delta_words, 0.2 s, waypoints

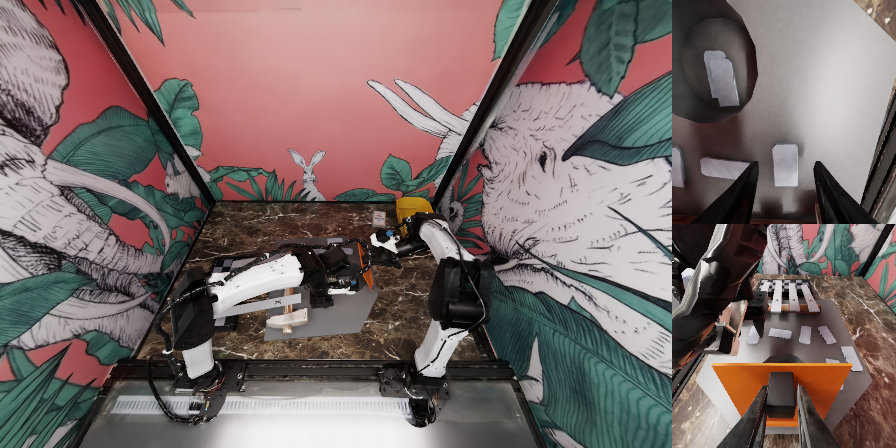R 117 610 356, -89 45 -7, -8 0 100, 24. L -30 700 261, 14 99 2, 6 1 -100, 52. Camera 796, 1 77 64, 100 -1 0

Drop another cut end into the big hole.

R left 1 down 1 near 1 tipaway 0 close 14 L left 14 down 27 near 1 tipnear 1 ccw 1 tipleft 5 open 1
